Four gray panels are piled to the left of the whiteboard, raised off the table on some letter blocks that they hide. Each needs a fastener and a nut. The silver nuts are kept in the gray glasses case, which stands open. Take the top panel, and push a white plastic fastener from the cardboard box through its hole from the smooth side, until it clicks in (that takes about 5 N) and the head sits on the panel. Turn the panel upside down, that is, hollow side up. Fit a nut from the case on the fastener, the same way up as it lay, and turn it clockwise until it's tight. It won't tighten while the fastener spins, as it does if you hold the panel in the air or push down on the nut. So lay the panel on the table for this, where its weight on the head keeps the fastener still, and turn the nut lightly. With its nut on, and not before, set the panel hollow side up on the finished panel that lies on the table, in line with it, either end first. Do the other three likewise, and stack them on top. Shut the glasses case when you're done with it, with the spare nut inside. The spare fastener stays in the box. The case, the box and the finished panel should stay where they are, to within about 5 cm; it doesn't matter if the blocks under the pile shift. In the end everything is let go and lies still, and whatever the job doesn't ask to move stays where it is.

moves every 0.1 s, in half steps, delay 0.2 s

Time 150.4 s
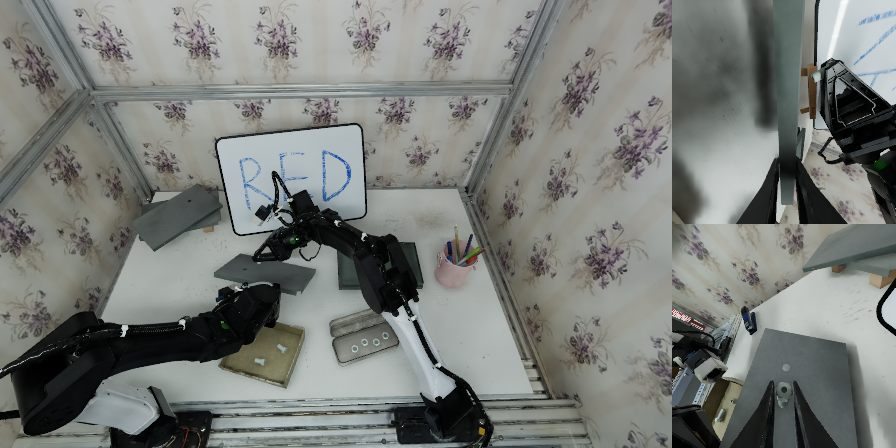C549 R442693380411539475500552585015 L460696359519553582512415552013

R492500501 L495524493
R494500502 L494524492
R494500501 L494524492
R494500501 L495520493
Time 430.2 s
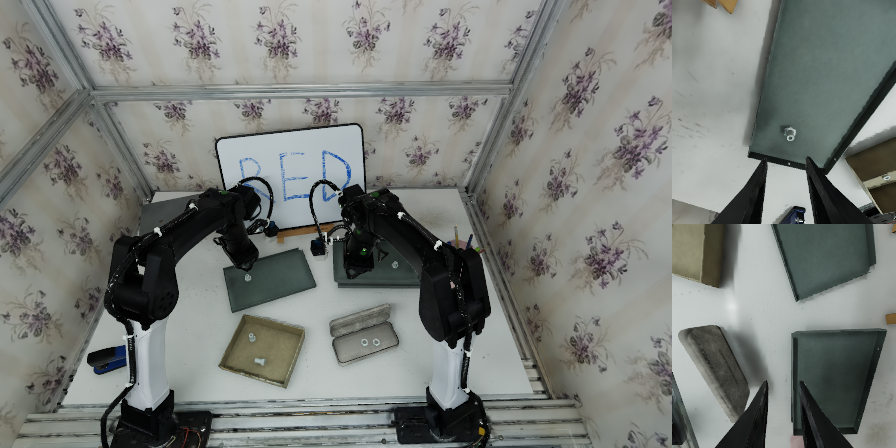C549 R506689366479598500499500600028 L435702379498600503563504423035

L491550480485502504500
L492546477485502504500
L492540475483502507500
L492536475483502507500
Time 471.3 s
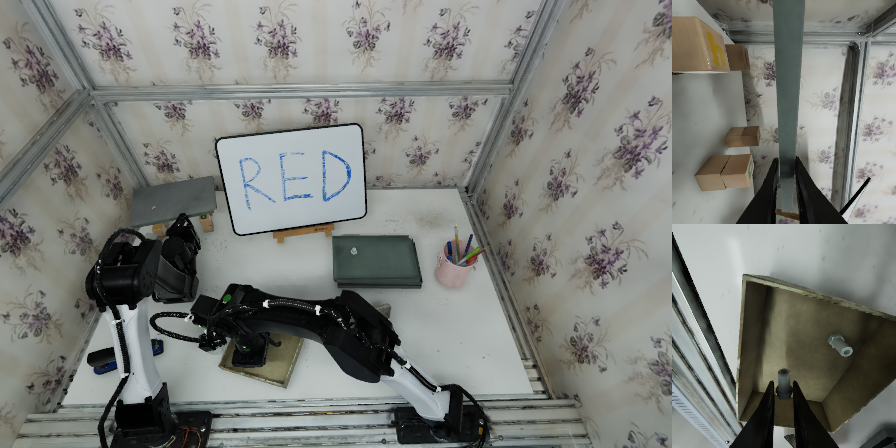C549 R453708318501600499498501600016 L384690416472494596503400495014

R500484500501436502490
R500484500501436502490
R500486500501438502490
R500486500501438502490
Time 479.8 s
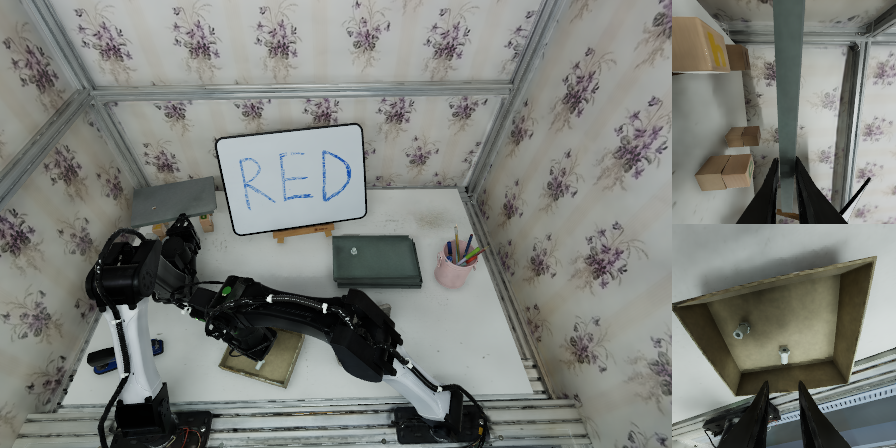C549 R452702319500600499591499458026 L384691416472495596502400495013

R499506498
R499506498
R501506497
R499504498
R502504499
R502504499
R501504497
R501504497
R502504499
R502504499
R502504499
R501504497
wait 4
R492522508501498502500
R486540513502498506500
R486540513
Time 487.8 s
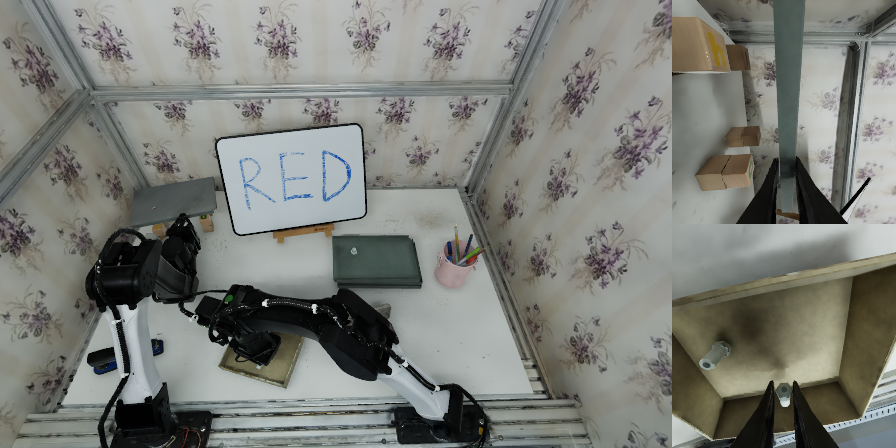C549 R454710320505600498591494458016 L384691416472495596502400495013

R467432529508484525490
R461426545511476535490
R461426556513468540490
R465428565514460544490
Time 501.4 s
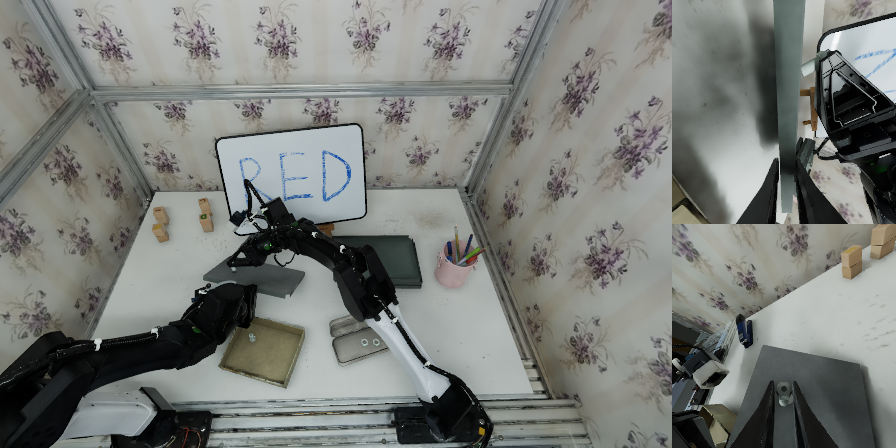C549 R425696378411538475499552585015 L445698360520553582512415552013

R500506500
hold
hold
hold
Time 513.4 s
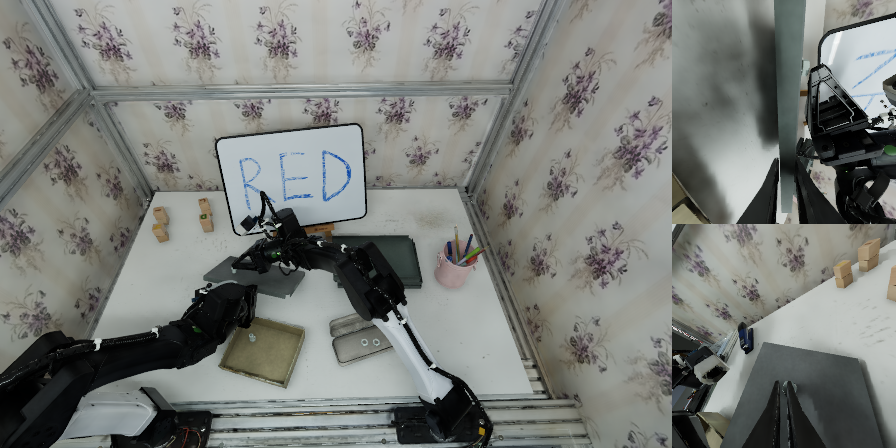C549 R428697377405527482499552585005 L445699360519554582512416552013

R502502504
R500502504
R500502504
R502502504
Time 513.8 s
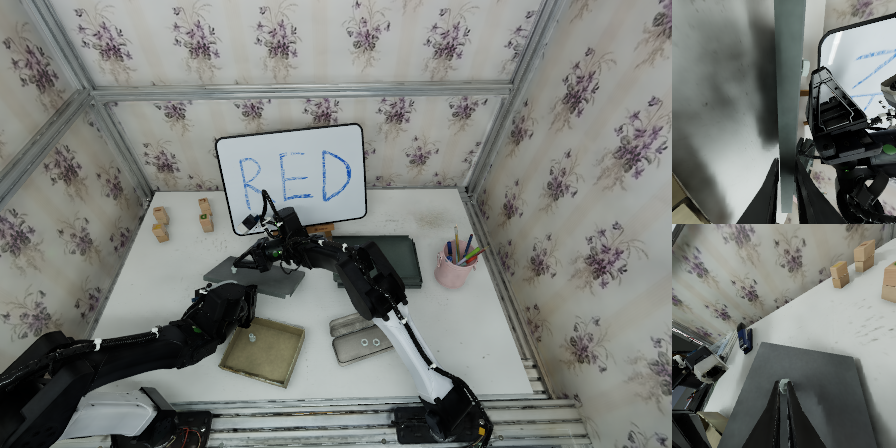C549 R428697378405527482499553585005 L445699360519554582513416552013

R503508501
R503512501
R502510499
R500510500
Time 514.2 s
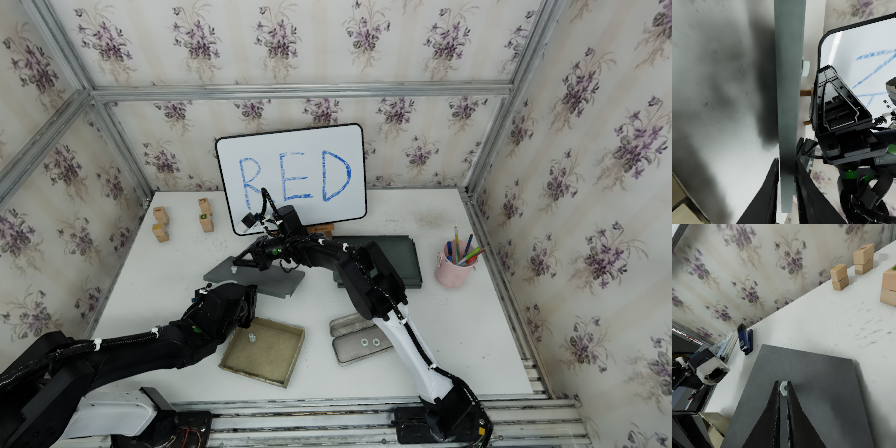C549 R428696378405527483499552585005 L445699360519554582513416552013

R500510500
R500510500
R500510500
R500510500
R500508500
R500504500
hold
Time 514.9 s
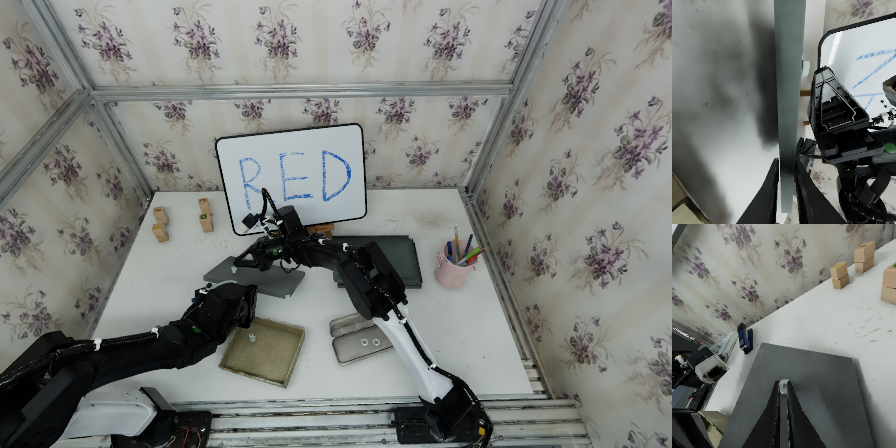C549 R428697378406527482499553585005 L445699360519554582513416552013

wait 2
R494498501
R487498501
R487500501
R490504498
R493510494
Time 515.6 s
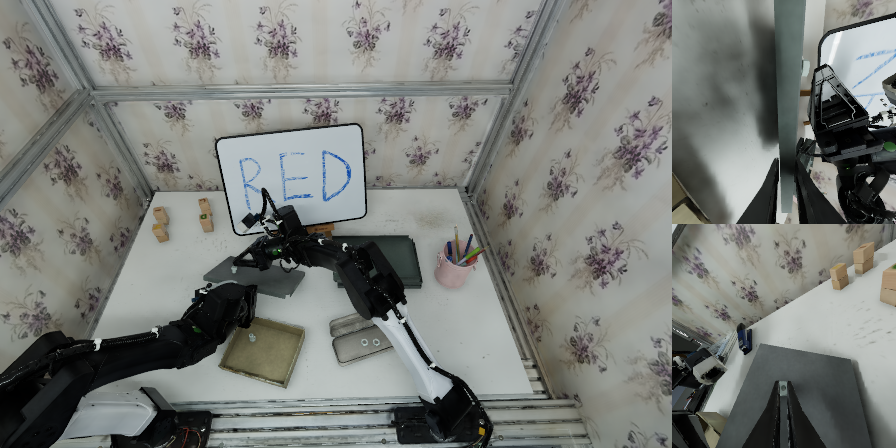C549 R428697379405527482499552585005 L445699360519554582513416552013

R495510493
R496524486493500494500
R499540477489498489500
R500554470483498486500
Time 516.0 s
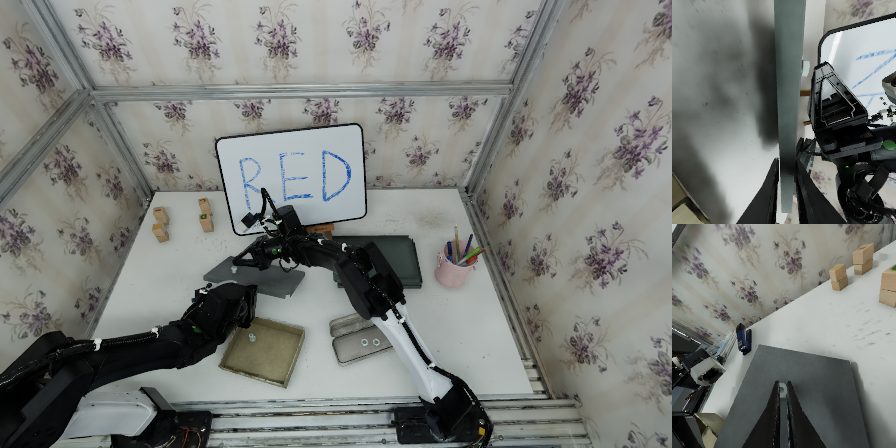C549 R427697379405527482499552585005 L445699360519554582513416552013

R501566461480496483500
R500556465483496486500
R502566460482496484500
R502576454479496481500
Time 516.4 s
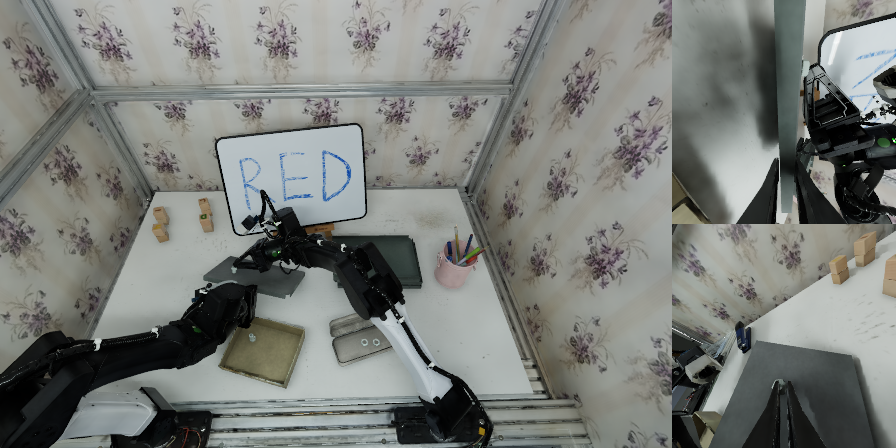C549 R428699379406528481500554584005 L445699360519554582513416552013

R504584448476494480500
R505584450476494480500
R505590446473494479500
R504594444473494477500
R505600441472494475500
R506604439469494474500
R507608436468494472500
R507614434467494473500
R507612434467494473500
R507612434467494473500
R507612434468494472500
R507612434468494472500
R507612434468494472500
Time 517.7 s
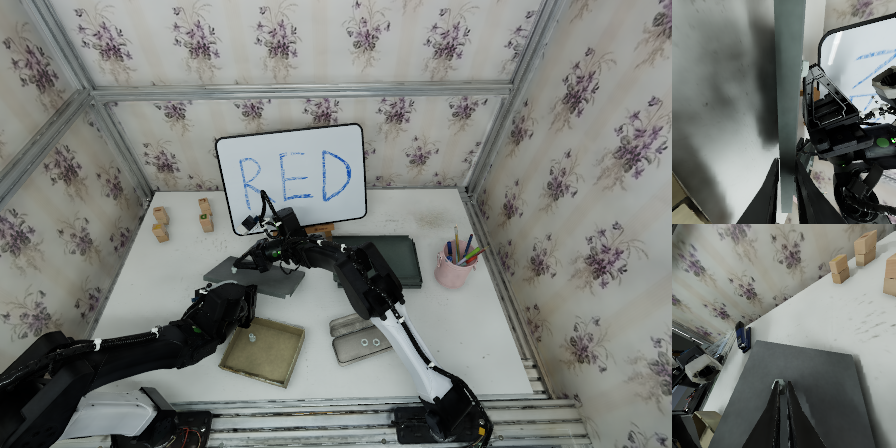C549 R428699379406528481499554584005 L445699360519554582513416552013

R507612434468494472500
R507612434468494472500
R507612434468494472500
R508620427465492469500
R509630420462492466500
R507628421462492466500
R508628423462492468500
R508626423462492468500
R508624423464492467500
R509620424464492467500
R509626420462492466500
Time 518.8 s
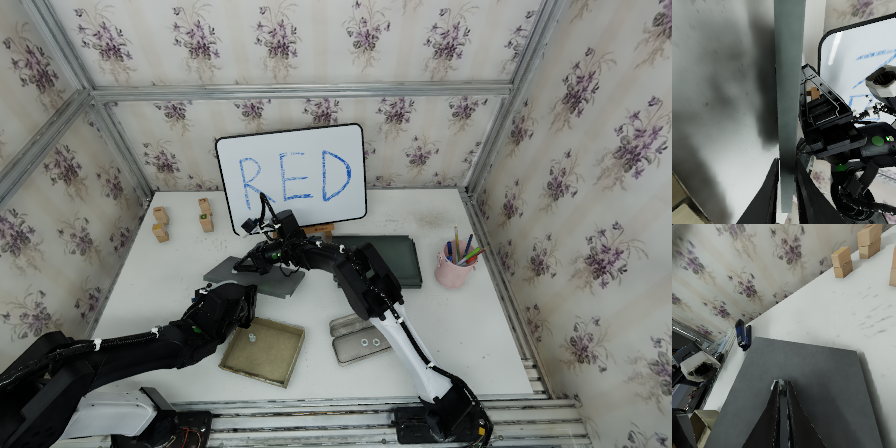C549 R428701378406529480499555583005 L445699360519554582513416552013

R509626420462492466500
R509624420462492466500
R509624420462492466500
R509624420462492466500
R509624420462492466500
R509624420462492466500
R509626420462492466500
R509626420462492466500
R509624420462492466500
R509624420462492466500
R509624420462492466500
R509624420462492466500
R509624420462492466500
R500500500500500500500
hold
R500506496
R499508494
R499508492
R507494495503500501500
R517482499508502503500
R545472503515500504522
R569462503519498505522
R562460502517498504511
R564444503523494508500
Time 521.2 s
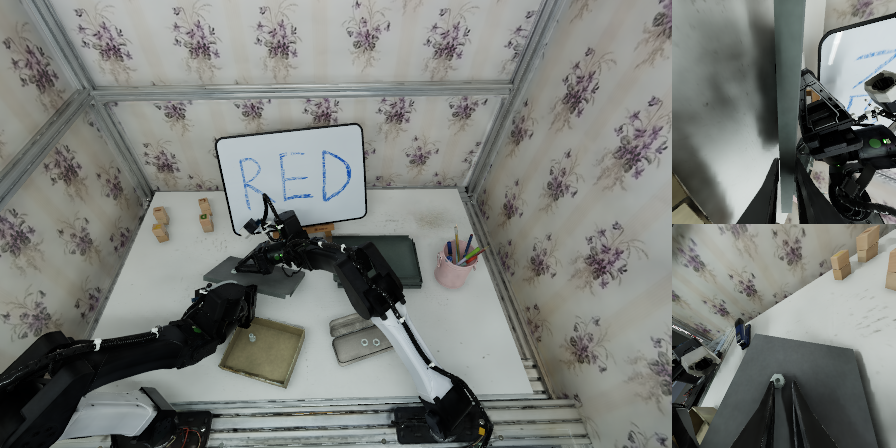C549 R431702378406529481499553585020 L445699360519554582513416552013

R560434498528492510500
R563438490528490510500
R544446490523492508500
R540452492518492507500
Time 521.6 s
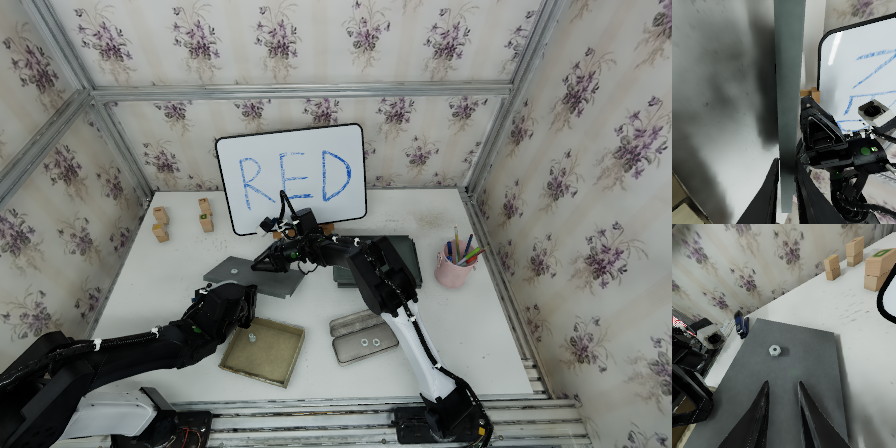C549 R440701380406530482498548588026 L445699360519554582513416552013

R535458489516494506500
R536462487515494504500
R534458488513494505500
R529456492513494505500
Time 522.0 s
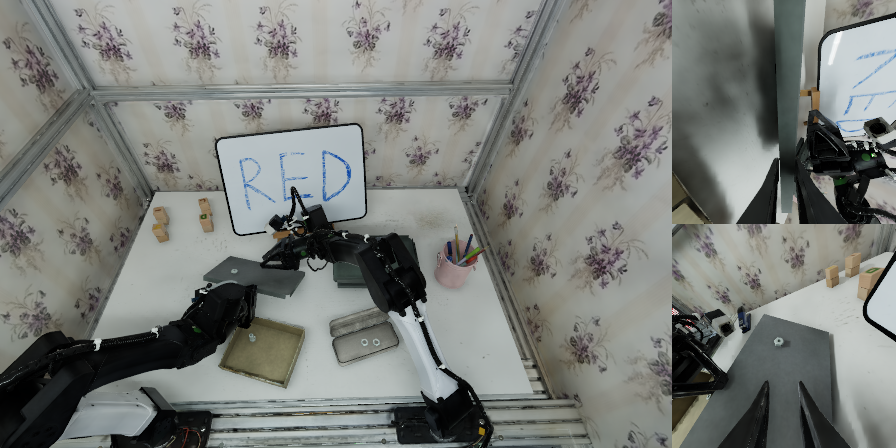C549 R447699380406529482495539592026 L445699360519554582513416552013

R526456489511496506500
R525460487511496504500
R525462487509496505500
R524460490511496504500
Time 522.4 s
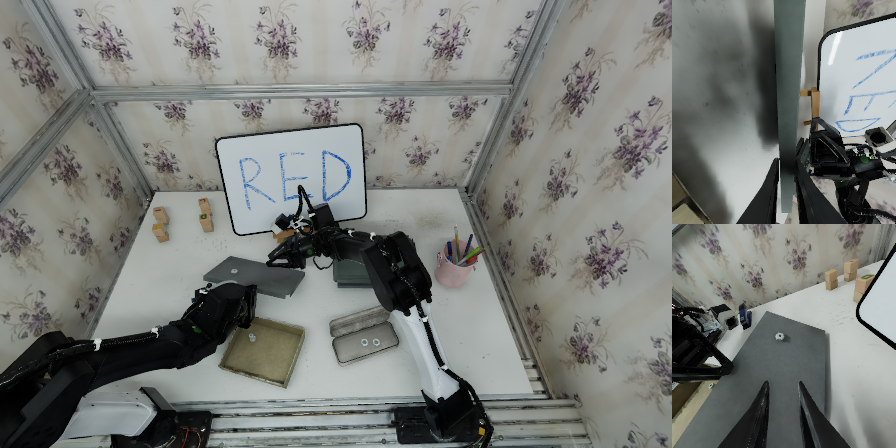C549 R451697381406529482493535594026 L445699360519554582513416552013

R519462488508496503500
R512464488506498504500
R507464486
R505466487
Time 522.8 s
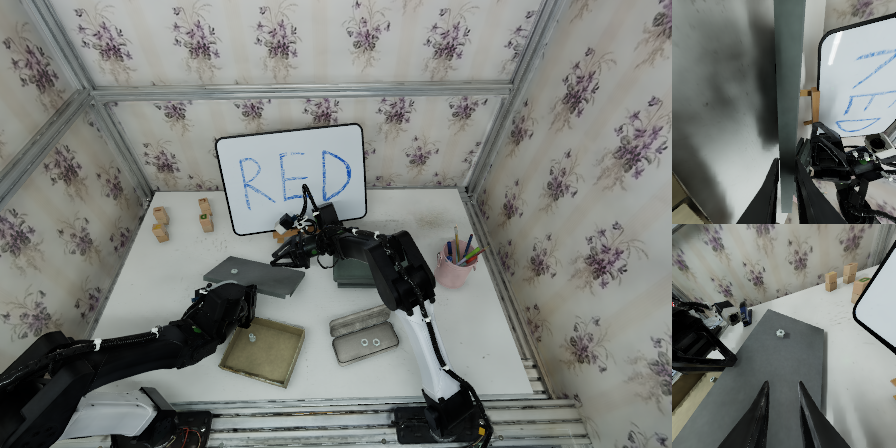C549 R453697381406529482492532594026 L445699360519554582513416552013

R504464489
R504462489504498505500
R503464492504498505500
R502476495
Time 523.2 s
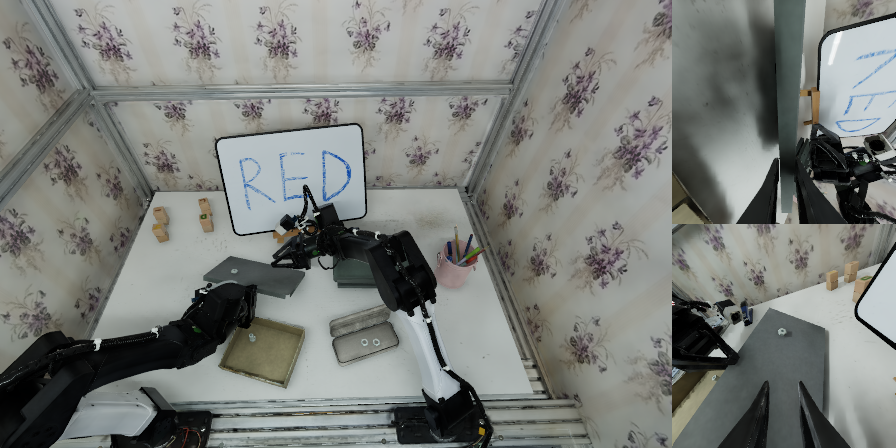C549 R454696380406529482492532594026 L445699360519554582513416552013

R501494497
R501506497
R500510500
R500508500
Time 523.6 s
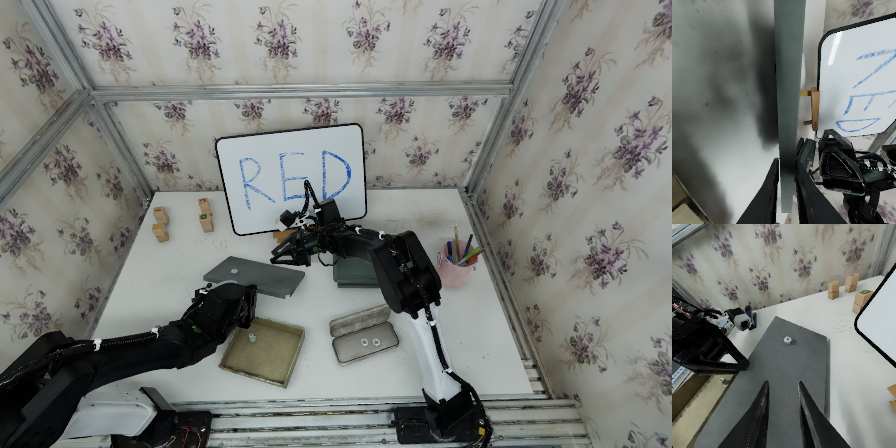C549 R454691379405527482490529595026 L445699360519554582513416552013

R499506503
R499506503
R499506503
R499506503
R499506503
R499504503
R499504503
R499504503
R499504503
R501504502
R499504503
R499504503
R499504503
R513502505497510488500 L493480479493506505490
R527502508492518477500 L485460459485512511490
R530500509492520477500 L484458457486512513490
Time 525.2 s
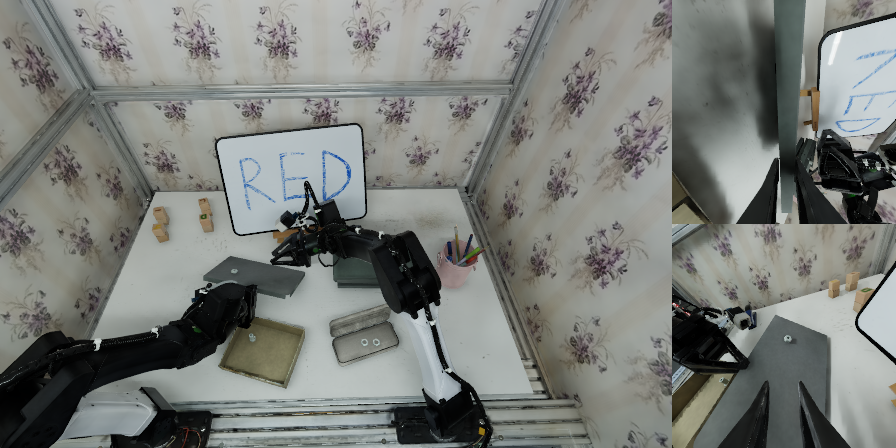C549 R454692379406527482490530595026 L445699360519554582513416552013

R544484507494526470500 L491436473498522512490
R554466505497530467500 L496412495515532509490
R546464500499524472500 L502416506519528505490
R554460499500528470500 L506402515529536507490
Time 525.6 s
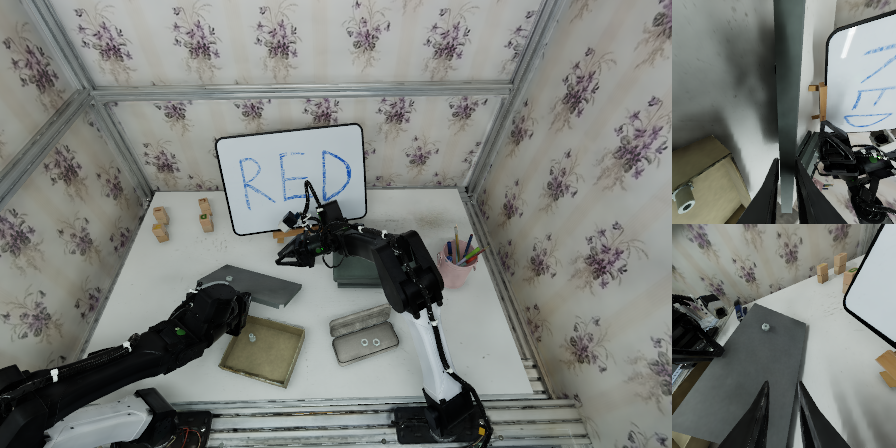C549 R458695381408537489503535593026 L442696352523562575519422559013

R566468496496532465500 L509390522539544509490
R580466494493538457500 L502376525544550512490
R587456495494540457500 L503364527551554513490
R591454494494542455500 L509362522552558515490
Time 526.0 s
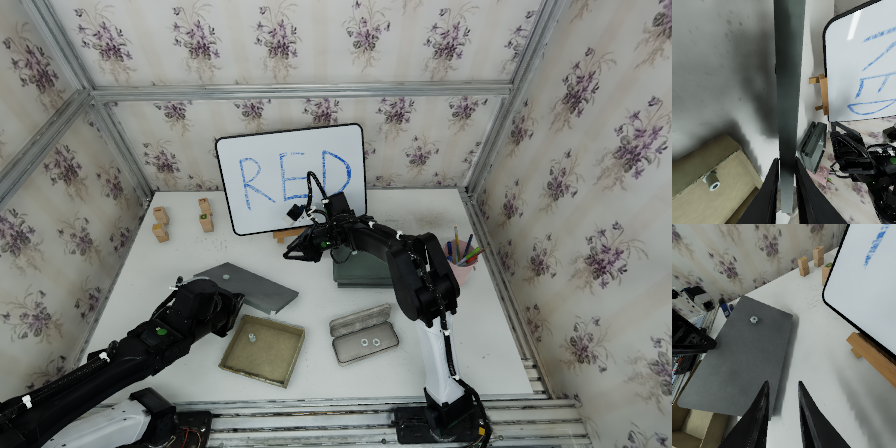C549 R463690382412547499517534593026 L440693350529564571527423558013

R592458491494544455500 L512366517553560517490
R594460490494544455500 L509368511555562518490
R596454491496544454500 L508366508558562519490
R599446492498546455500 L498360516563556525490
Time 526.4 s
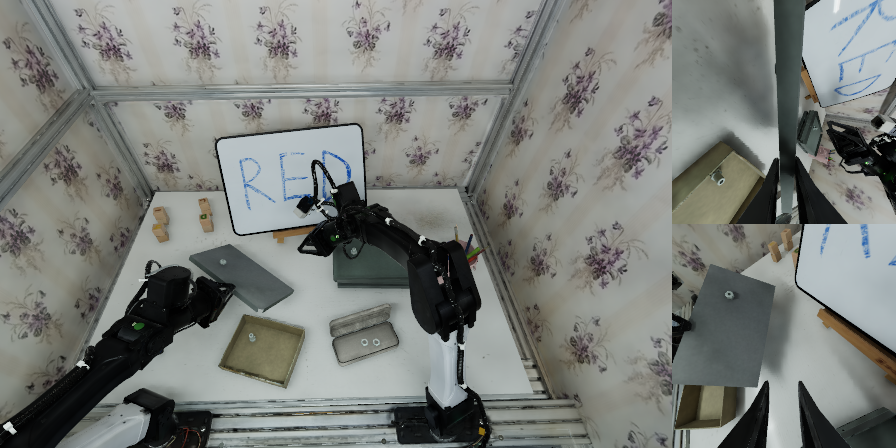C549 R475683382424564513539530587026 L436684351540559570541420544013

R603442491501546456500 L489356524569550529490
R605442486501546456500 L497374523585560555490
R606444483501546456500 L506400519598572582490
R602436485502548460500 L516422513605578598490
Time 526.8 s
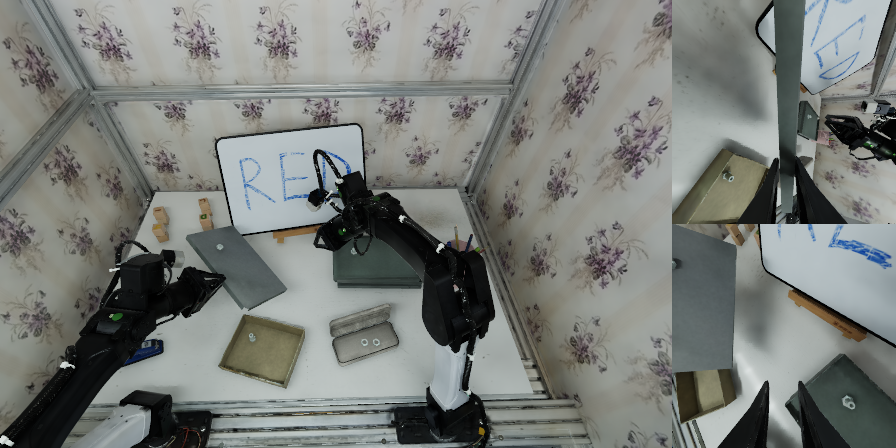C549 R488677383445579527563519575026 L432673352550553568556420521013

R598428484504550463500 L514430513608580604490
R579436486504540474500 L512426517595564584490
R556454485504526483500 L512426519599566588490
R538474482502516488500 L512426519604572595490
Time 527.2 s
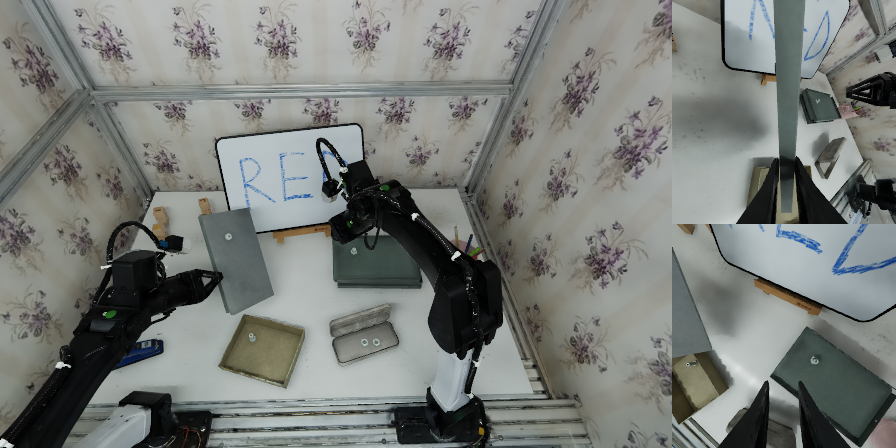C549 R498670383464586536578507563026 L432671352552552568580444481013

R525482483501510493500 L509424520615578605490
R520480487502508495500 L511424519618582613490
R517478488505506496500 L513424520621584614490
R514478487505504496500 L513424520621586616490
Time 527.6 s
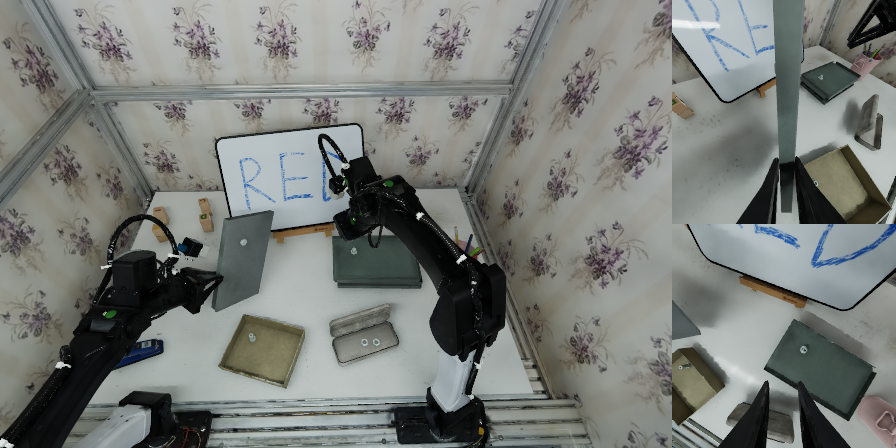C549 R503667383472588538583502555026 L432671351553552567579498439013

R511476491506504498500 L511424521621584616490
R508482494 L511424521621586616490
R505492496 L520414533611568581490
L529406546600554546490
